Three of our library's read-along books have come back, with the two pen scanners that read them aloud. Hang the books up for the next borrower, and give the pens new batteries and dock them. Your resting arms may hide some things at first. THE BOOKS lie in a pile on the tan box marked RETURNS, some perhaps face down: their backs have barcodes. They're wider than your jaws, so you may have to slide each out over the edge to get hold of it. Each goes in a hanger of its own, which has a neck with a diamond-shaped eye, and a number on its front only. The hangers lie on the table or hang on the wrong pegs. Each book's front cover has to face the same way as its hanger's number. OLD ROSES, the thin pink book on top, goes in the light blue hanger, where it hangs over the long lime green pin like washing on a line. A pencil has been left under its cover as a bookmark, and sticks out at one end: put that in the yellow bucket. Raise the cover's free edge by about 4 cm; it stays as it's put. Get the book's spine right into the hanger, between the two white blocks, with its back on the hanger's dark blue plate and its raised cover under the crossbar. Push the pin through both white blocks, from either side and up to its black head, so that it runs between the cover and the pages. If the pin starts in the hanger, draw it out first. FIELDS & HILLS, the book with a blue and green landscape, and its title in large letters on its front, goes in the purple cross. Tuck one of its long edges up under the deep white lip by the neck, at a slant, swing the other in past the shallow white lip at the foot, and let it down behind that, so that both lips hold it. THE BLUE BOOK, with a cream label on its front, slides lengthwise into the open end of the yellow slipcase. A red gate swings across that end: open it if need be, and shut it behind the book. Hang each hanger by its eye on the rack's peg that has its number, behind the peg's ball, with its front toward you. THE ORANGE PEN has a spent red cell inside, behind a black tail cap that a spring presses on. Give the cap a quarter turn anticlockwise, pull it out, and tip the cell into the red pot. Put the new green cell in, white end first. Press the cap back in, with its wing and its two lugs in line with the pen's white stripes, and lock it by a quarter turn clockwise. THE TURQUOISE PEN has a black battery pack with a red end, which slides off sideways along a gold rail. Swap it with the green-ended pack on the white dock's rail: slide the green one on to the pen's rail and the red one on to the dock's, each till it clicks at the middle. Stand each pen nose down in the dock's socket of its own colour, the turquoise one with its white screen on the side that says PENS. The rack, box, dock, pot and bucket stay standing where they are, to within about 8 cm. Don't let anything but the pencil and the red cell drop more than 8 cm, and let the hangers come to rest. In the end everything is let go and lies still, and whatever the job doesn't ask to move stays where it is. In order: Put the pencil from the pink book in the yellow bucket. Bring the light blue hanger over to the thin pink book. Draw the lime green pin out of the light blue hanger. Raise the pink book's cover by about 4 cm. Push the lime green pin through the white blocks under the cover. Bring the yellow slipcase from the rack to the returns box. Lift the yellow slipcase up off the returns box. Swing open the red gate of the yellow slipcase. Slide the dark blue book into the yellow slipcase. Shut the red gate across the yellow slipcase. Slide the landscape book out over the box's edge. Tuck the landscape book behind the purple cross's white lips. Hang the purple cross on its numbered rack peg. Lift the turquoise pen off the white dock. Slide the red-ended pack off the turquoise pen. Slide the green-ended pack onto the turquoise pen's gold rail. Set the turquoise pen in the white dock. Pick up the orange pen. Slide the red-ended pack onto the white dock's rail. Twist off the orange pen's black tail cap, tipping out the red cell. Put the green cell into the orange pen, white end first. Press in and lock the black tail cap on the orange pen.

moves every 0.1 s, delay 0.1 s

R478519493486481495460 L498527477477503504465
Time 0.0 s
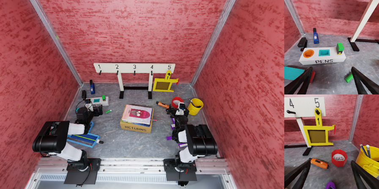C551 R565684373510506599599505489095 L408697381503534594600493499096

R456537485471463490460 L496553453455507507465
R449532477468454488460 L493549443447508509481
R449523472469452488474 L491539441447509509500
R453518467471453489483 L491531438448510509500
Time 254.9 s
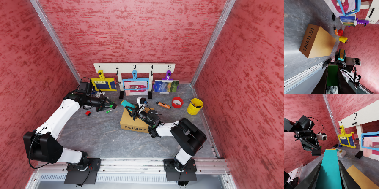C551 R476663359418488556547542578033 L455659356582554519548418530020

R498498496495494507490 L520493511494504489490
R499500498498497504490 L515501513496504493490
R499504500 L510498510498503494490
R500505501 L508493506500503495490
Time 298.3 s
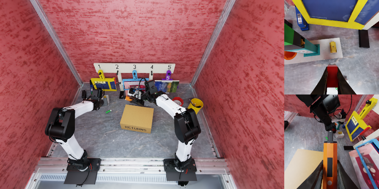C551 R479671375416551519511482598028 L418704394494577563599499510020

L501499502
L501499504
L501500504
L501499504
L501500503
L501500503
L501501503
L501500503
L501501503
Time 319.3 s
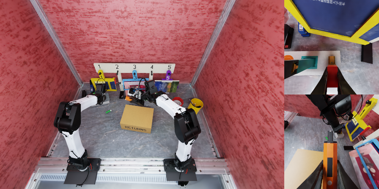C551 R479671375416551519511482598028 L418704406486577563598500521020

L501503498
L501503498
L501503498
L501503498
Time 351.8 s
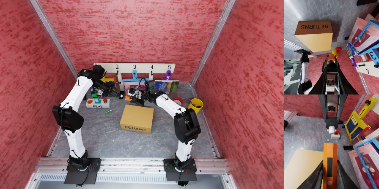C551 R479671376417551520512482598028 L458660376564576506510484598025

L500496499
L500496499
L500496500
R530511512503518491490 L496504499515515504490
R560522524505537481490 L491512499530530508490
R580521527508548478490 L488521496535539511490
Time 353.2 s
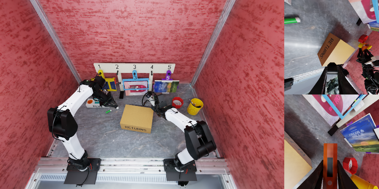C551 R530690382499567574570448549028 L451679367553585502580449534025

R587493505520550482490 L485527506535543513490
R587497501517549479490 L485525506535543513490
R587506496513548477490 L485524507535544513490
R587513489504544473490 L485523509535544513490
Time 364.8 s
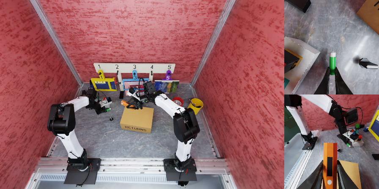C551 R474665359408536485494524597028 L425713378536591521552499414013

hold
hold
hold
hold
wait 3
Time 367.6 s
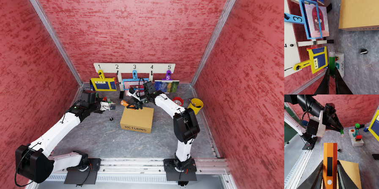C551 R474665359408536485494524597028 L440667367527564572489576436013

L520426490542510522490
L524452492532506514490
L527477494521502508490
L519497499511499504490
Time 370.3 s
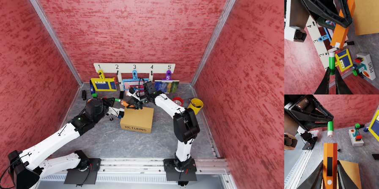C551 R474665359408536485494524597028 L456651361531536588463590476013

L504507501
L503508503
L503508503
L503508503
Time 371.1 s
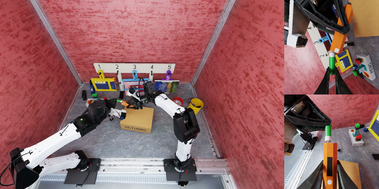C551 R474665359408536485494524597028 L458652360530536588462589477013

L499511502
L499512501499500503490
L499511501499500505490
L499510501498501508490
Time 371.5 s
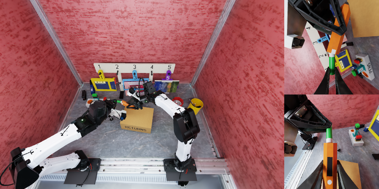C551 R474665359408536485494524597028 L458653360529536588462589476013

L500510500498502512490
L501509501497503515490
L502508501497503518490
L503506501497503519490
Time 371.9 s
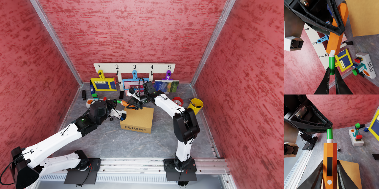C551 R474665359408536485494524597028 L458654360528538588457587477013

L504503501497503519490
L505502502497503517490
L505500503498503515490
L506501502499502511490
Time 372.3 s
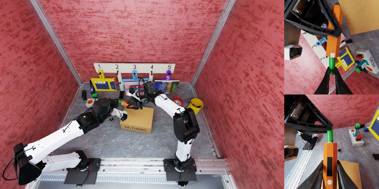C551 R474665359408536485494524597028 L460653361525543587445580476013

L506502502500501507490
L507503501500501504490
L508505501500501503490
L508505501500501503490
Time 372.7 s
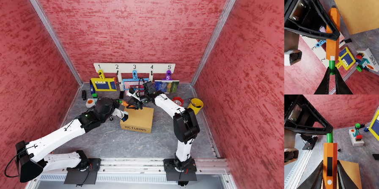C551 R474665359408536485494524597028 L462654361524545586441577476013

L508505501500501503490
L507505501
L506504502
L505503502
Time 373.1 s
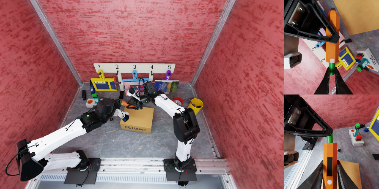C551 R474665359408536485493524597028 L463654360523545586440576477013

L505503502
L504503502
L504503502
L503502501
L502500501
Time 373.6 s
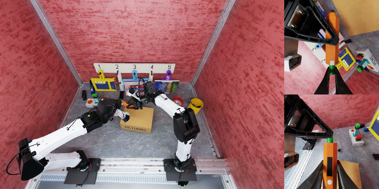C551 R474665359408536485494524597028 L464655361523545586439576477013

hold
hold
hold
hold
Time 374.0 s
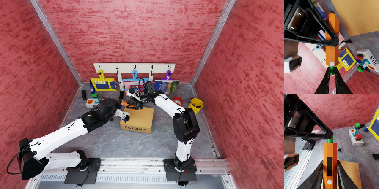C551 R474665359408536485494524597028 L464655361523545586439575477013

hold
R501503502500501499490 L499500500500500500524
R503506505500503498490 L499500500500500499524
R503506504500503498490 L499500500500500499519
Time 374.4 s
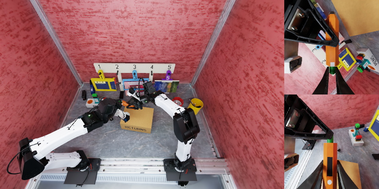C551 R474665359408536485494523597028 L464655361524545586438575477026

R502506503500502498490
R502506503
R501505503
R501505503 L494498490499498501500
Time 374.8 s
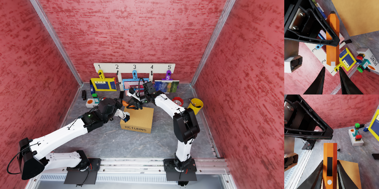C551 R474666359408537486494523597028 L464655361524545586438575477035

R501504503 L489496481498497502500
R501504502 L488493472497498500500
R501504502 L488490468496498498500
R501505509512506498490 L483509480487492491514
R502506517525510497490 L478528493478486484514
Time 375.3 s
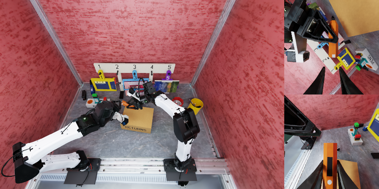C551 R474667360408538487496522597028 L463652353526546585440577477038

R500501516532511496490 L476546501471482482508
R496488515536511497490 L477555503467481481500
R491477513538509499490 L484561500466482482500
R490476512537509500490 L487562498466482482500
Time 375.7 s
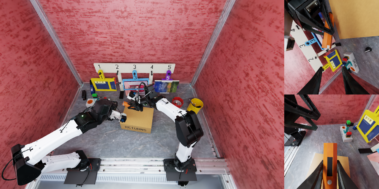C551 R475671362411545506507500600028 L456661355521560577459577451049

R493476514535510501490 L486562494466481482500
R496475516534511501490 L484564491466480482500
R499473516534512501490 L481564488466480483500
R500470515535512501490 L481564485466480483500
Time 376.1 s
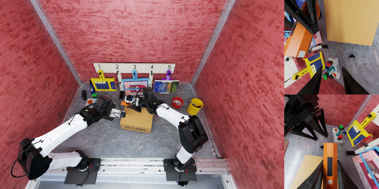C551 R474669364413542525514472595028 L452676358520576562485565425049

R501471512535512501490 L482560485465479482500
R502472510535512501490 L483557485465479481500
R501479505533511500490 L482552489465477481500
R499484501532509499490 L481548490465477481500
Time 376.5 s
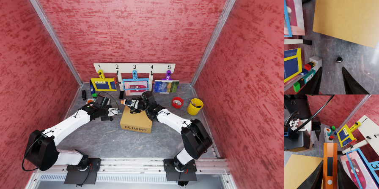C551 R474667365417535544521446582028 L445692359523588543512541410049

R499490496529508498490 L481542492467477482500
R499494493527506498490 L482533496470477483500
R500488497521505500490 L491518495479485487500
R500480502516504502490 L499508491486492491500
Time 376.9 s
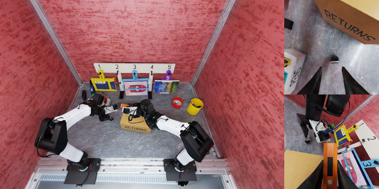C551 R474672361421531553519430569028 L437705361529593524539511409049

R500473506512503504490 L504504486491497495500
R499475505510502505490 L504503486492498497500
R499478503508501505490 L502503487493499498500
R499479502507501504490 L502504487493499498500
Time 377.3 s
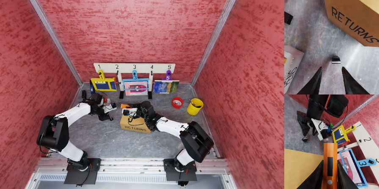C551 R474671362423528557520425563028 L436706361532592521544505411049

R499483501506501503490 L501503489494500499500
R499488500504501502490 L500503492496500499500
R498494500 L500502495
L500502498
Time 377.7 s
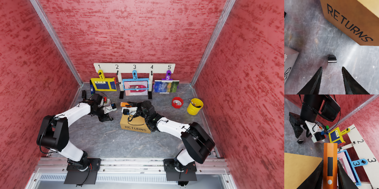C551 R474666363423522559523422559028 L437706359533593517545500411049

hold
hold
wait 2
L502508503501499500500
L504513506
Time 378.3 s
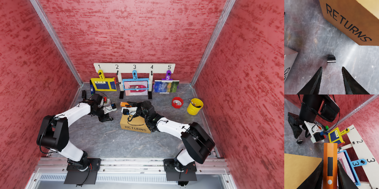C551 R474666362423521560523422558028 L437706358534593516545500411049

L505516508502498500500
L505512507
L505510506
L503509505502499501500
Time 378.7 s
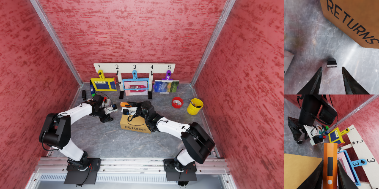C551 R474666362423521560523422558028 L438710359534593516546499411049

L503511503
L502512502
L502511502500499502500
L501511502
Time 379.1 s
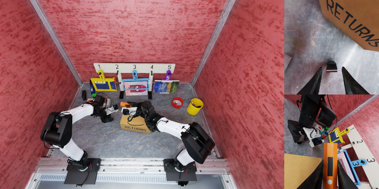C551 R474666362423521560523422558028 L439713360534593516546499411049

L500509502
L499506503
L498504502
L498503502
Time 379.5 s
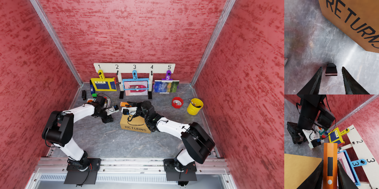C551 R474666363423521560523422558028 L440714360534593516546498411049

L498503502
L498503501
L498503501
L499502500
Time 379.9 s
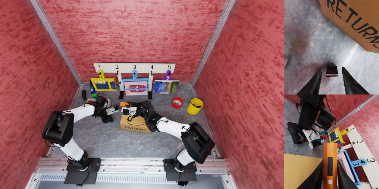C551 R474666363423521560523422558028 L440715360533593516547499412049

L499501501
hold
hold
hold
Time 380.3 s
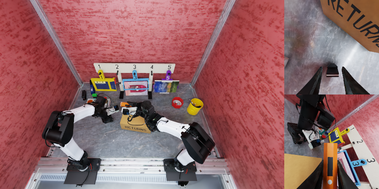C551 R474666363423522560523422558028 L439715360532593517547500412049

hold
L500500500500500499460
L500500500500500499460
L500500500500500499469
L500500500500500499476
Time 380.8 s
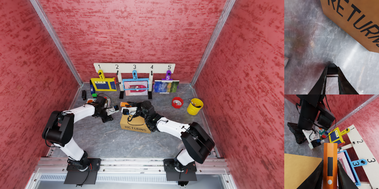C551 R474666363423522560523422558028 L439715360532593517547500412025

L500500500500500499476
L501500499500500499476
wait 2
L500493497499500500490
L499486495498500500490
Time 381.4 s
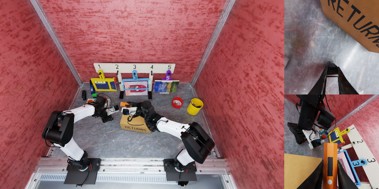C551 R474666363423522560523422558028 L440715360533593517547500412025

L499478497
L500470500500500500490
L502471503
L502476504503500499490
L501484502
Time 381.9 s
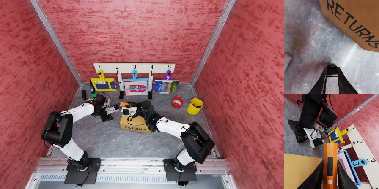C551 R474666363423522560523422558028 L439711360532593516547499412025

L500487502
L501487503
L501486503
L501487503
